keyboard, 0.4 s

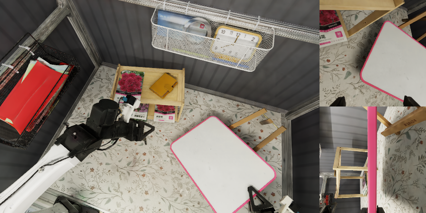R 339 658 -40, -19 23 95, 23 96 -19, 6. L -53 572 179, 76 60 26, 65 -66 -39, 61. Camera 807, 0 91 42, 100 0 0

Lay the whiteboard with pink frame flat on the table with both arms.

R> d1 x6 L> x1
